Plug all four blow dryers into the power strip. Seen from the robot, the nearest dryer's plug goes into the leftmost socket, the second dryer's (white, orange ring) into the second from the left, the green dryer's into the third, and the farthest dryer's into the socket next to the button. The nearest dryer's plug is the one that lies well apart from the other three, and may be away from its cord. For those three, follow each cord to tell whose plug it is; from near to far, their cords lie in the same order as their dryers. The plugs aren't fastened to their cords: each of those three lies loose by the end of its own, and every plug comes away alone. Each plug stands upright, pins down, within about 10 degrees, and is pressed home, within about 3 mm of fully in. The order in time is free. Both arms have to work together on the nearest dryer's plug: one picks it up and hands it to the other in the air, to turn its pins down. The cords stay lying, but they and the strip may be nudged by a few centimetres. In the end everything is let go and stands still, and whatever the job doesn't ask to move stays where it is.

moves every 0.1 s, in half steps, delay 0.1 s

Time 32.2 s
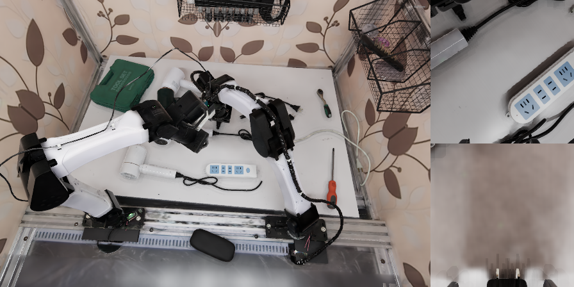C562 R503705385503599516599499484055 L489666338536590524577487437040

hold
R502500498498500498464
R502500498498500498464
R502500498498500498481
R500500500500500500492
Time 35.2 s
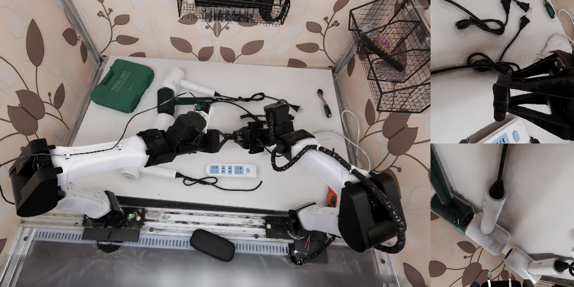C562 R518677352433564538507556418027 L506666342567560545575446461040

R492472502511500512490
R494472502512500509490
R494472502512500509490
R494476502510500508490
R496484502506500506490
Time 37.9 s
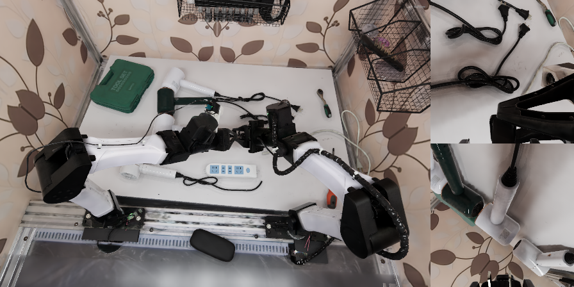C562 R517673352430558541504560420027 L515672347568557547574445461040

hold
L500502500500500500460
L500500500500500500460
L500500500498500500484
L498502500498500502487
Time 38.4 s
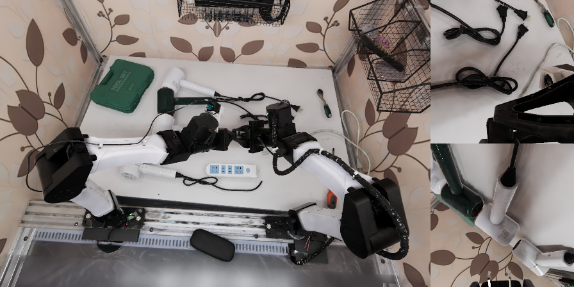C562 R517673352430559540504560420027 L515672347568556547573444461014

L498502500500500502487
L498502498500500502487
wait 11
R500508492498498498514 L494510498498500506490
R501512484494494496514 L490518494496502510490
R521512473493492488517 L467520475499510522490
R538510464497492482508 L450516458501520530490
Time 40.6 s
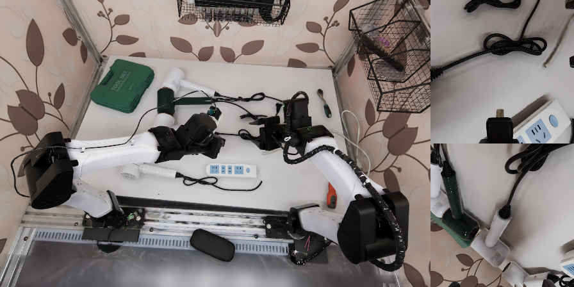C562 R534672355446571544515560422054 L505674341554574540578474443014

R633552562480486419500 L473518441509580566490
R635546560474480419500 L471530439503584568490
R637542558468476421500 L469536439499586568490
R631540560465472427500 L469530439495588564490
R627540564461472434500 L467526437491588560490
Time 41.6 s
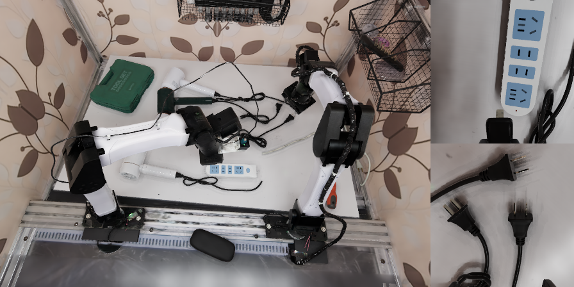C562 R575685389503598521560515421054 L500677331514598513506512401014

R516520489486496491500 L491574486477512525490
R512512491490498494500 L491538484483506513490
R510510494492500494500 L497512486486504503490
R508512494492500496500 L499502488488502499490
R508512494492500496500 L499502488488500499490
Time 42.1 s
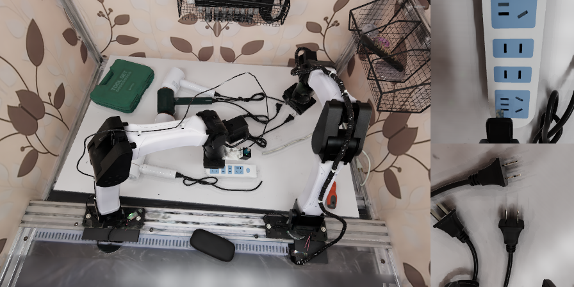C562 R577687389505598517562510422054 L499687331501600506497506400014

R508512494494500496500 L499504488488500499490
R506508496 L497504488490500498490
R504504496 L498506490490500498490
L498506492494500500490
L496506494
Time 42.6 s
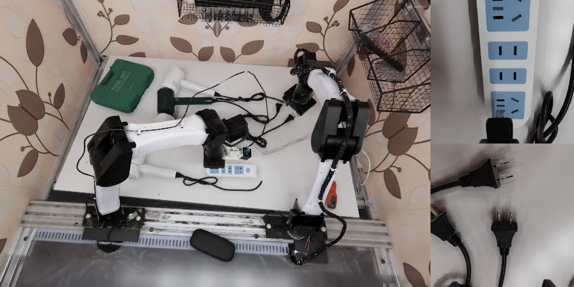C562 R578688388507599514562507422054 L500687330502600503497503400014

L496504494
L496504496
L496504498
L496504498
L496504498
L498504498
L498504498
hold
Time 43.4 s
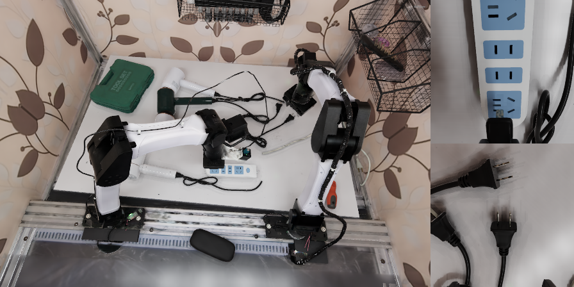C562 R578688388507599514562506422054 L499687329502600501497501400014

hold
hold
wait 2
R504516508498498500500 L500508506500500504490
R511532516496498500500 L501514512498500510490
R517556521492498502500 L500516510498500508490
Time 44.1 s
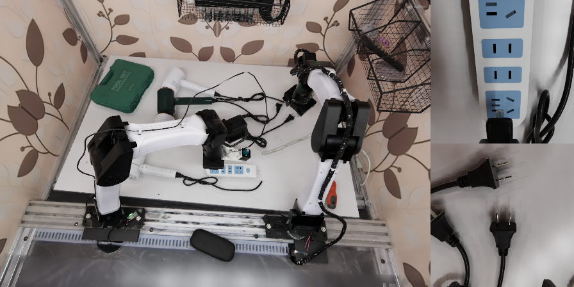C562 R578690388507599513563506422054 L499689329500600500497500400014

R519568527490500502500 L504506510
R513554527492500502500 L504494510
R505538524496498502500 L504490510
R499520520498498502500 L504492510
R499514518 L504490510
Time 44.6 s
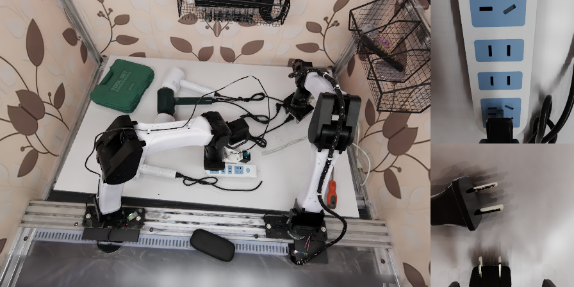C562 R581704389507600503562498422054 L499692329497600499497498400014

R497506516 L504492510
R497500512 L504492510
R496496510 L504490510
R496496508 L504492510
R496494508 L504492510
R496496508 L504492510
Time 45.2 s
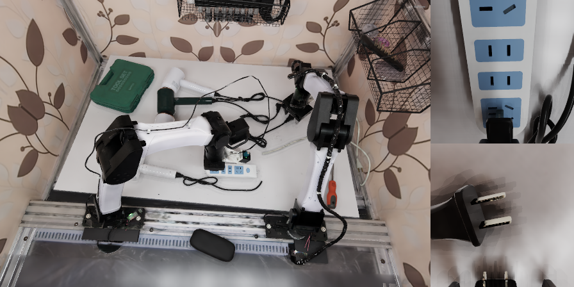C562 R582706390507600503563498422054 L499692329497600499497499400014

R496496508 L504492506
R496496506 L506492502
R496498504 L504494500
L502496500
L502496498
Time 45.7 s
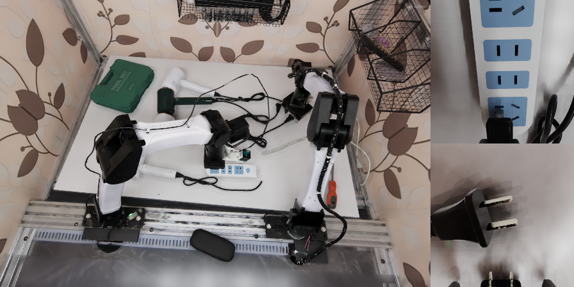C562 R581705391506600504563499422054 L499691330497600500497500400014

hold
hold
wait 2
R500500500498500500465 L500506500500500502490
R500498500498500500465 L498514500498500504490
R500500498498500500482 L496520498496500506490
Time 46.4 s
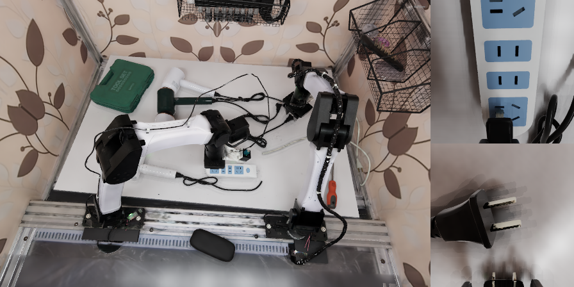C562 R581705392506600505563500422032 L499691330498600500497500400014

R500500494498500500493 L496528498496500508490
R500500494498500500493 L494534496494500508490
R500500494498500500493 L494538496494500510490
R500502494 L496542498496500508490
R500502496 L498546500
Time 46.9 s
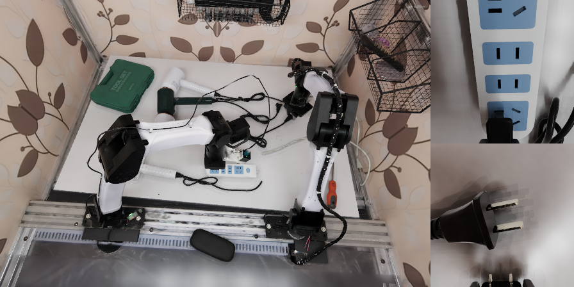C562 R581705392506600504563500422027 L499693330496600499497499400014

L498548500498500504490
L498550500500498502490
L496546498
L496544498
L496544498
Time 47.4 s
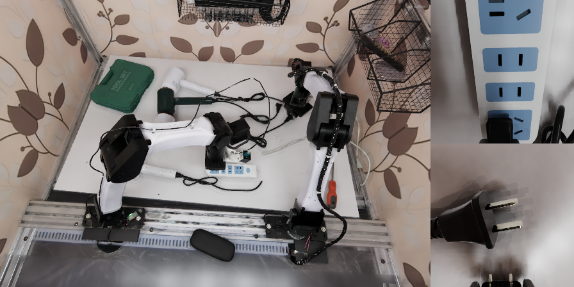C562 R581705392506600504563500422027 L499695330496600499497499400014

L496544498
L496542498
L496542498
L496542498
L496542498
L496542498
L496542498
L496542498
L496542498
L496542498
L500500500500500500490
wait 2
L500504500
L500504500
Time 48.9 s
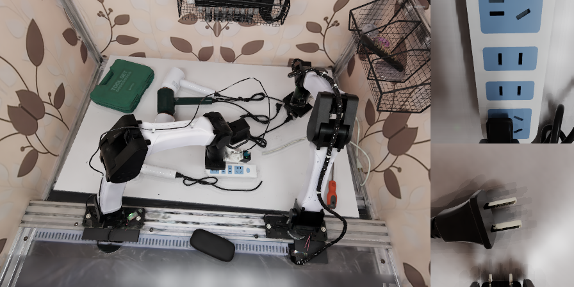C562 R581705392506600504563499422027 L499694330496600499497499400014

L500524500
L500542500
L500550500
L500554500
L500554500
L500552500
L500544500
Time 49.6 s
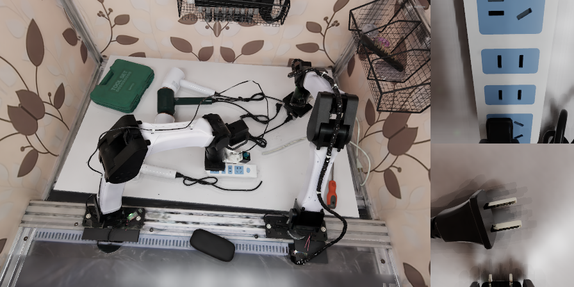C562 R581705392506600504563499422027 L499696330497600500497500400014

L500544500
L500544500
L500544500
L500544500
L500544500
L500544500
L500544500
L500544500
L500544500
L500544500
L500500500500500500490
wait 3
R490478496498504506490 L492502494498500504514
R480458493497510512490 L484500491496500508507
R450418506511520530490 L477480487494500510505
R427378529532530545490 L475460485493500512500
R395370521539540562490 L488428491496494506500
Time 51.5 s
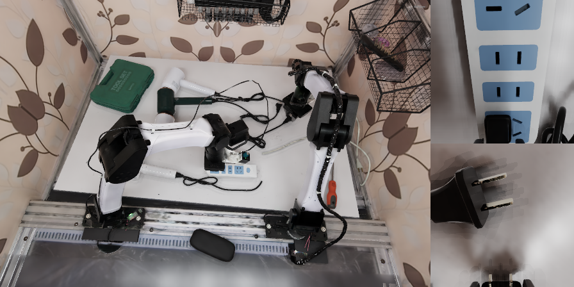C562 R578703390499600501559501419027 L499695330496600499497499400021

R368374500537544576490 L500406496498488500500
R349396481526544589490 L511400512499468488500
R337414479518540595490 L515398525501448480500
R337414485510534600490 L508416538497430476500
R337406489509530602490 L504430546495416472500
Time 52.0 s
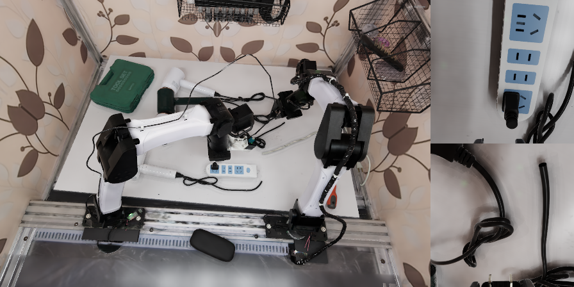C562 R556688382460590517528530409027 L503679334504600502511502401021

R341400487500520600490 L502442550489410470507
R345400481496512598490 L508444550487408467507
R359410480492502584490 L518438553488408460507
R375424476487496573490 L523434557488408456500
R407432486492494554490 L525428559486408455500
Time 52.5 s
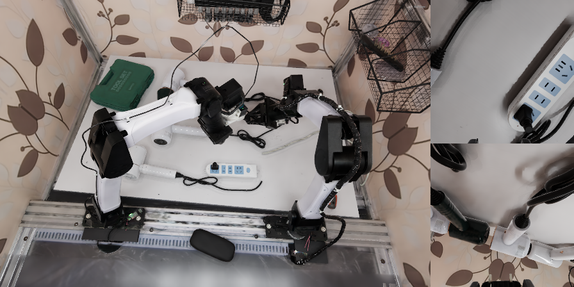C562 R529681372422561516500526404027 L504671345518598504560492421029

R432440491498494542490 L527426563486408453500
R460446502505496528490 L529426567486412451506
R474448509509496520490 L527428567486416451506
R483450513513496515490 L527438563488430454505
R484452511513496513490 L527446559492442458500
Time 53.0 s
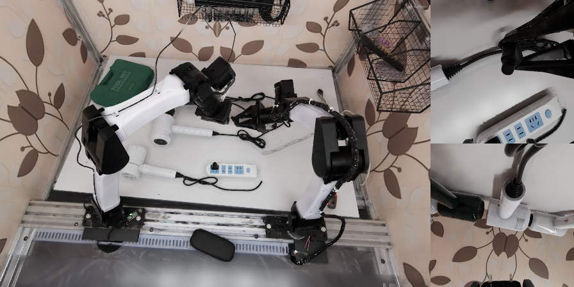C562 R520679369413548511497518402027 L507663357536592512588470464036

R484454511513496511490 L526472541495460470500
R486456511512496509490 L525492527495474478500
R488460511512496509490 L521498515495486486500
R492468510510498506490 L512502507496492490500
R494480508508498504490 L508506506496496494500
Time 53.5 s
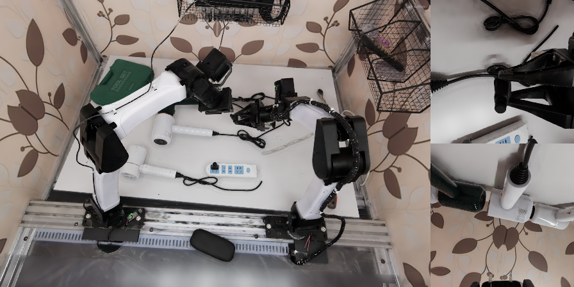C562 R519675370411544512498521402027 L511659363545588518589458483037

R498490506 L506508506
L504508504
L504508506
R500504500 L502508504
R502506500 L502510502
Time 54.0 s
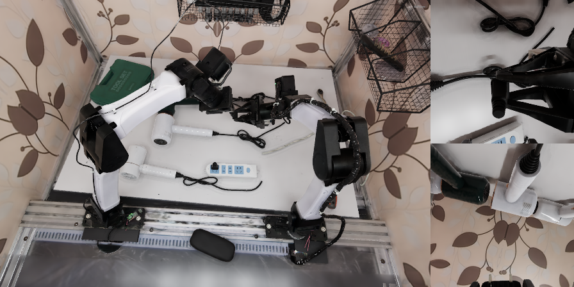C562 R518673371410542512498524403027 L512658364547587518588456485037

R502504500 L500512500
R502504500 L500510500
R500504500 L500508500
R500504500 L500506500
R502504500 L500504500
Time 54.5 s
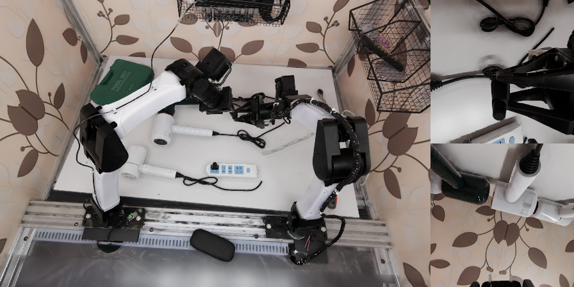C562 R518673371410542512498524403027 L512659364547586518588455485037

R500504500
R500504500
R500504500
R500504500
R500504500
R500504500 L512510509506498496500
R500504500 L523522519508496492500
R502504500 L529536521508496494500
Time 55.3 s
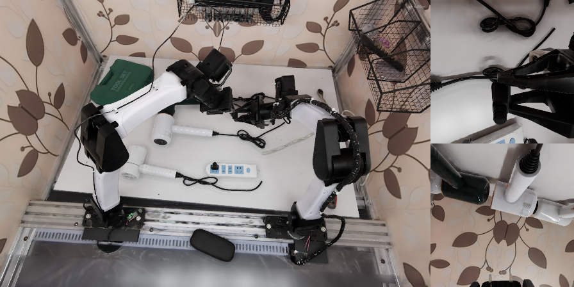C562 R518673371410542512498524403027 L512661364547586518588455486037

L533538521506498496500
L533536515
L526536509502500500500
L516520503
L512506501
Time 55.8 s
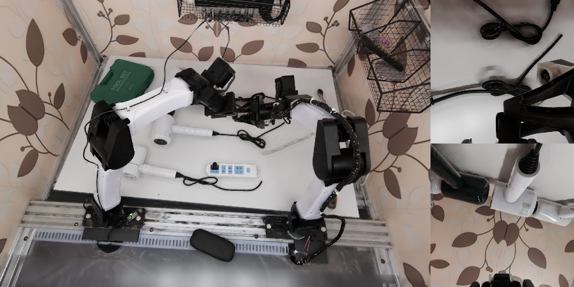C562 R518673371410542512498524403027 L516670367548586518588454487037

L510496500
L510494500
L508494498
L508494498
L506496498
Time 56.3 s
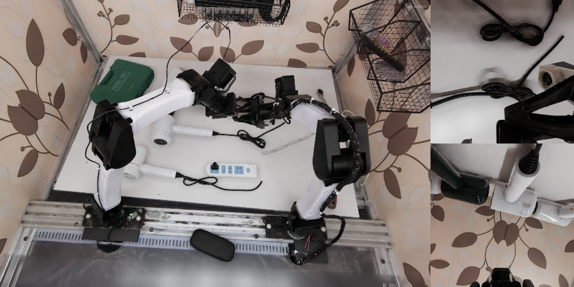C562 R518673371410542512498524403027 L516671368548586518588454487037

L506496498
L502496500
hold
hold
hold
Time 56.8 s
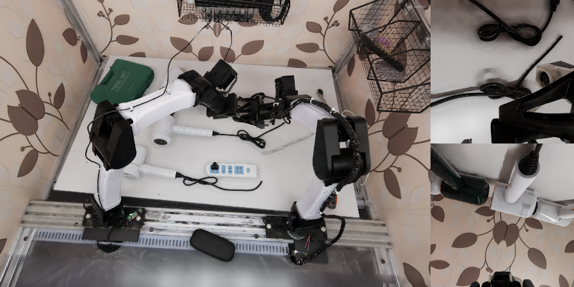C562 R518673371410543512498524403027 L517670367548586519588454487037

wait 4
L500496500502500500463
L500496500502500500463
L498498500502500500485
L496498500500500500487
L496498500500500500487
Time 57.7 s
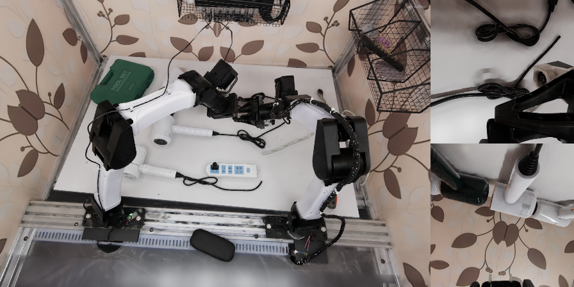C562 R518673371410543512498524403027 L517670367548585519587454486014

L496498500500500500487
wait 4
R500502490496498500514 L494502494498500504490
R499506480494496498514 L490506490496500506490
R521510475488498493518 L475496481492496508490
R545510472485500485508 L461484472488490511490
R588508498485514469511 L455480434485488517490
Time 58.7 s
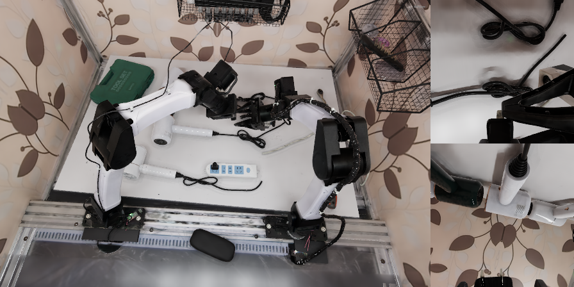C562 R519674368411545509500520402045 L516671367546587519589456488014

R623506527484526455507 L456476400481486523490
R642514546481536441500 L464492365479488529490
R646528548477538431500 L471514347476488535490
R646544542469542425500 L475534343478492539490
R648550539465544423500 L477540351482494539490
